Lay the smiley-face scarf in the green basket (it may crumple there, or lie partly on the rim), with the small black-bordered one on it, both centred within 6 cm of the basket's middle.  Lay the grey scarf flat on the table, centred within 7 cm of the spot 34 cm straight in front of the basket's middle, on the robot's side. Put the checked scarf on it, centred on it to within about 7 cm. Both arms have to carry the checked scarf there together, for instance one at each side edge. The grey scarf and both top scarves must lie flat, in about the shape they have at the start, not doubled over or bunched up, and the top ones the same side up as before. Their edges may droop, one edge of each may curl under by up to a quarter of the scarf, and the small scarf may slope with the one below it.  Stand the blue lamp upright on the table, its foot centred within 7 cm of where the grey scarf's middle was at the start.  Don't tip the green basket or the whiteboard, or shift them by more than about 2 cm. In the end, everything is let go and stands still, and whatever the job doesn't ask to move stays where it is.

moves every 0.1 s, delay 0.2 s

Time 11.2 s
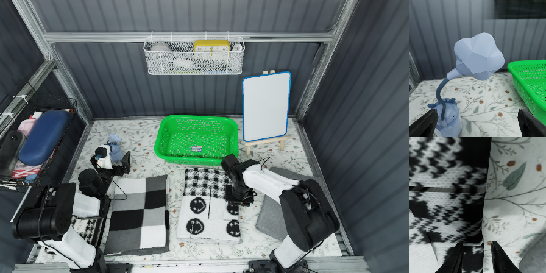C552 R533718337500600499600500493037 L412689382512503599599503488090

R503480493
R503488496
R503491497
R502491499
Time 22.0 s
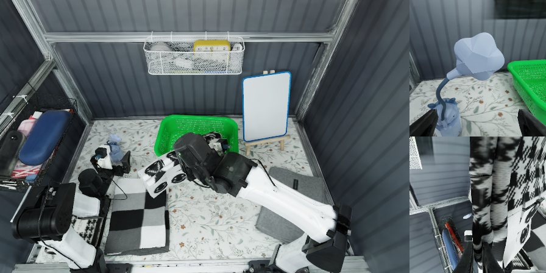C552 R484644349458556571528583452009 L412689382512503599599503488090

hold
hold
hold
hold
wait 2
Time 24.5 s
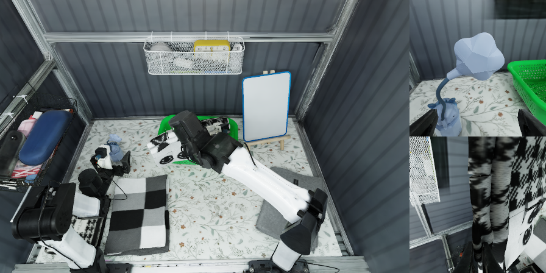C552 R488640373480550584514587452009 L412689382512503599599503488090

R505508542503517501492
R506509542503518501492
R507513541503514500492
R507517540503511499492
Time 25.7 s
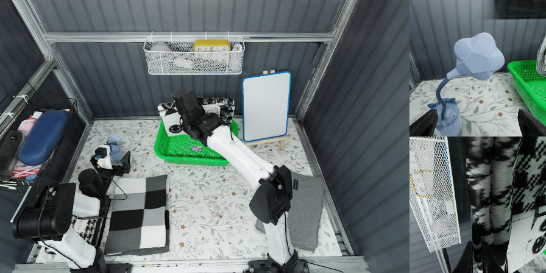C552 R493642407501534594500594466009 L412689382512503599599503488090

R494536538504498499492
R493538537504497499492
R493542534504497499492 L499503489493496503500
R493544531503497499492 L498506478487492506500
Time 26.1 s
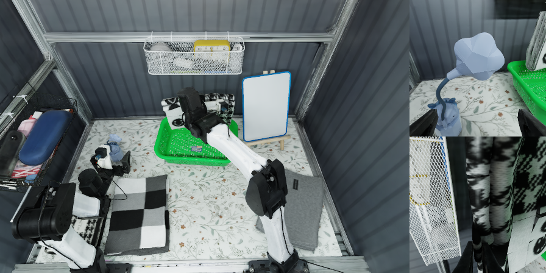C552 R494647417502529596500596471009 L412689382512503599599503488090

R492546524500497499492 L497508468482489509493
R492548519498497500492 L495512466479488511493
R492551509495497500492 L492525466473486511492
R493557503492498500492 L491536464469485512500
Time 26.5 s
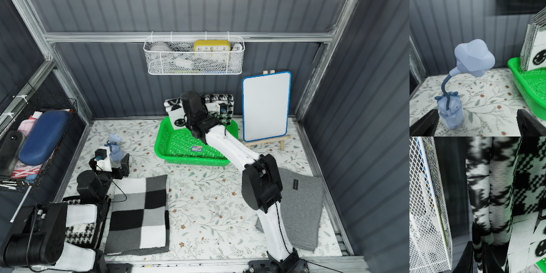C552 R494655424501527596501596473009 L413684375506510599599508494084

R494560494489498500492 L490539461467484512494
R494561487487499500492 L488536460467484513500
R493558481487499501492 L486529460469483513494
R495549477488499501492 L486523460471483513500
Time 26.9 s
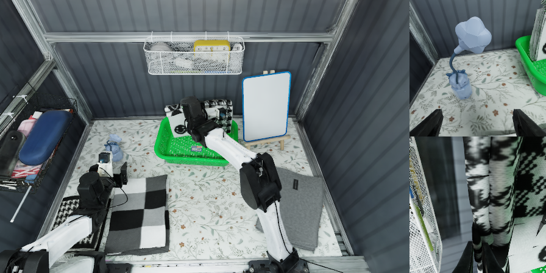C552 R494666423501533594502594467009 L413691364492534594599517502077

R494543473489499501492 L485520458472483513494
R495538469490499501492 L484519457472482513500
R495535468491499501492 L483516455473481513494
R496537468491499501492 L483513455474481513500
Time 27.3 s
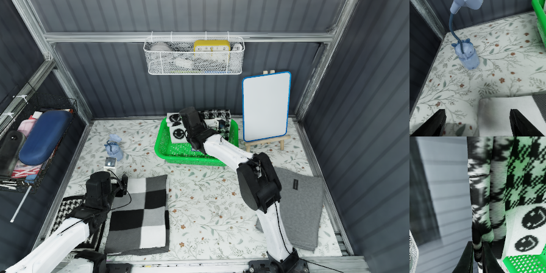C552 R493678417501541591501591459009 L412696354477554581595530507070

R496541469490500500492 L483513453475481513494
R496544470490500500492 L482512452475481514500
R495546470490499501492 L482510451476481514494
R496547469490499501492 L482507451476481514500
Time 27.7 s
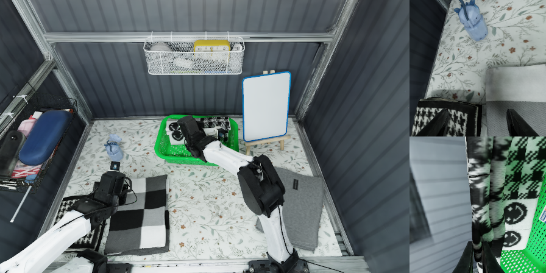C552 R493684410502546589501589454009 L412699343461568561590542510063

R496544469491499501492 L482505451477481515494
R496540470491499501492 L482503451477482515500
R496540471491499501492 L482501451478482515495
R497540471490499500492 L482499451478483515500
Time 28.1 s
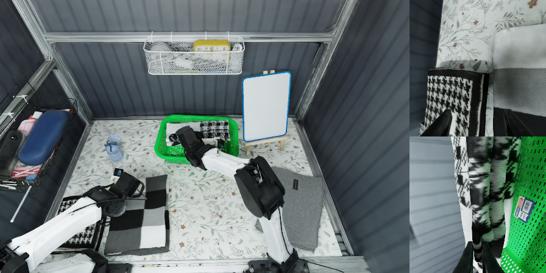C552 R492694403501551586501586449009 L410704332446575538583554511056

R499533477491500500492 L485495463484487512500
R500525483493500500492 L488492474490492508500
R501520488494500500514 L491490483495495505500
R502519488494499499511 L493491488496497504500
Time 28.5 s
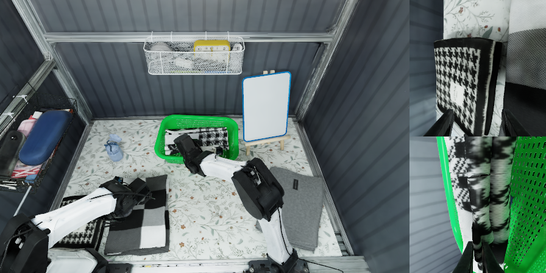C552 R491700399501554584500584446009 L408705323435574518576564511053

R502519488494499499509 L495491491497498503500
R503521487493499498500 L495492492497499503500
R503523488493499497500 L496493493497499503500
R503521490494499497500 L496495493497500503500
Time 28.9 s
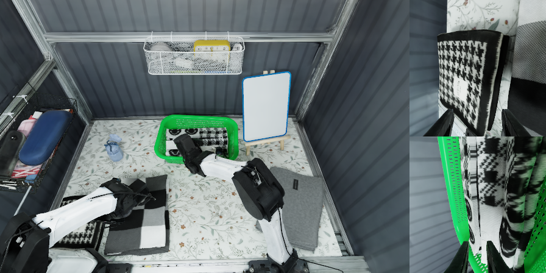C552 R491699398500554584498584446020 L407704322434573517575565513053

R503502493495499497500 L497497495498500502500
R503486496496500497500 L498498497
R502473498
R499470502
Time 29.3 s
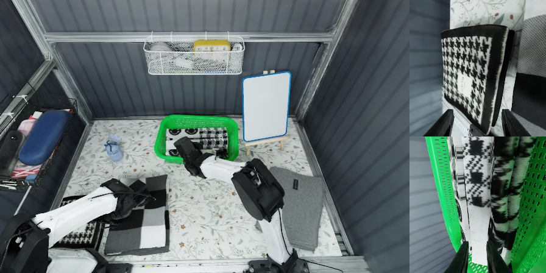C552 R492703395501559581501581441020 L406703320432572514573567511053

R499469502
R500475501
R500480501
R500480501
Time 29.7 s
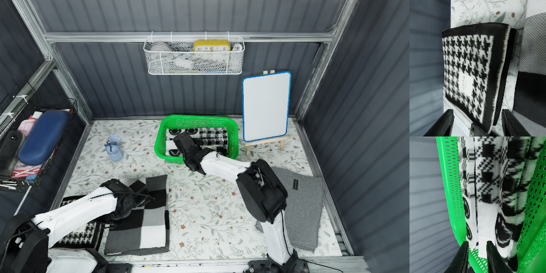C552 R491696395501559581500581441020 L406703319432572514573567511053

R500479502
R500479502
R499479502
R499480502
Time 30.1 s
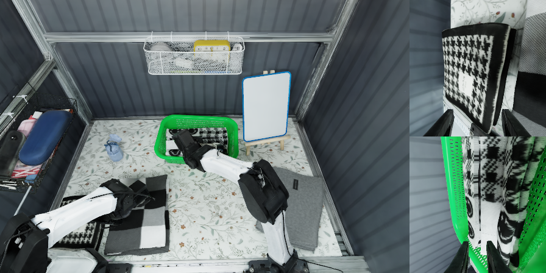C552 R492692395501560580501580440020 L406703319432572514573567511053

R499481502
R500483502
R500486502
R500487503
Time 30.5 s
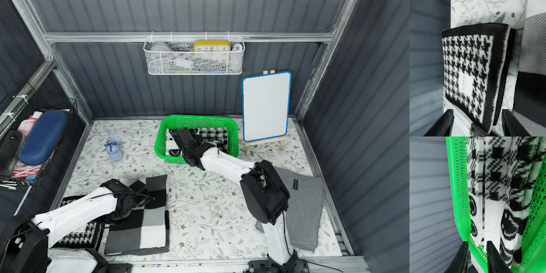C552 R492690395501560580501580440020 L406703319432572514573567511053

R499488503
R499488503
R499488503
R499489503
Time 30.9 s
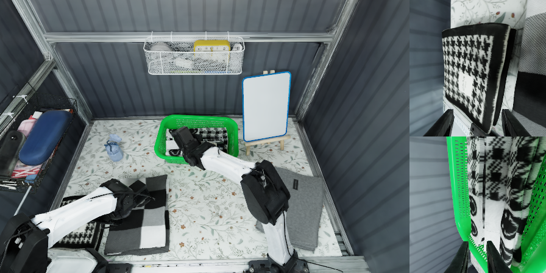C552 R492689395501560580502580440020 L406703320432572514573567511053

R500493502
R501497501
hold
hold
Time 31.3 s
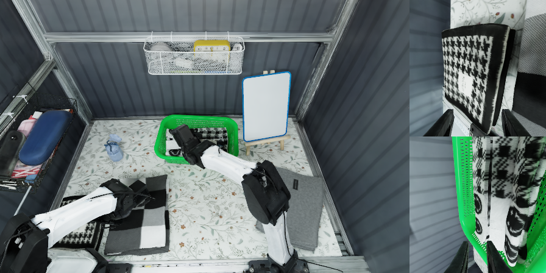C552 R491687396500559581500581441020 L406703320432572515574567512053

hold
R510502493498496498500 L496511501499503500500
R518504486495492496500 L493521502499507501500
R526506480492489494500 L490531502499510501500
R526508479491486493500 L490534504499512501500
R527513479489485492504 L492531508500509500500
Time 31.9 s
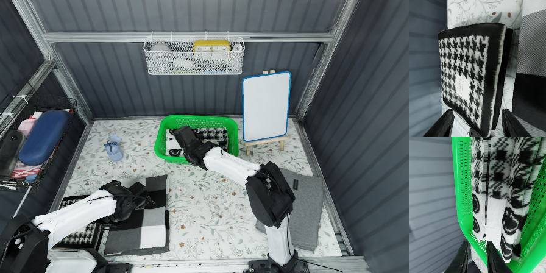C552 R494685392498561579505579439020 L405708319433572517574567507053

R526519476487484491500 L494528511501507499500
R524521475487483491504 L494525512502504499500
R524521474487483491500 L493525510501503500500
R524520473487483491500 L496518507
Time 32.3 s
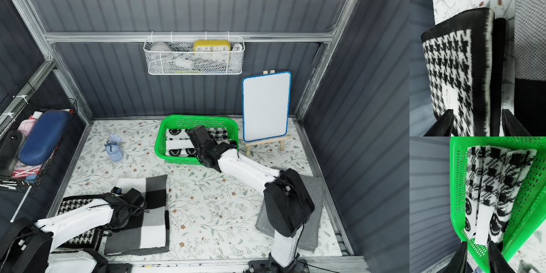C552 R504685386493567574516574435024 L402717320434572521574567502053

R524519473487483491500 L498511506
R525520473487483491500 L500505505501501500481
R525521472486483491500 L499505502500501500481
R525521472486483491506 L500506500499500499471
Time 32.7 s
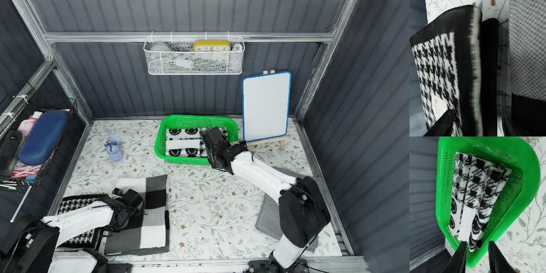C552 R512686379489574566530566431024 L400720321434571524573568501045

R525521471486483492506 L502509498498500497481
R525521470486482492505 L503509498498499496473
R525521469485482492500 L502509496497499496480
R525520469485482492500 L502509494496499497486
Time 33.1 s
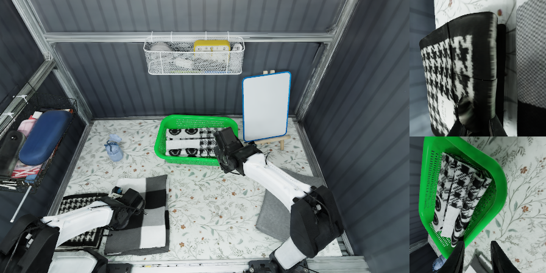C552 R521688373486581557543557430030 L400719323432569526572570502015

R525520469485482492500 L502509493496499497486
R525521468485482492500 L502508493496499497486
R525520467485482492500 L502508493497499497490
R525520467485482493505 L502508493496499497490
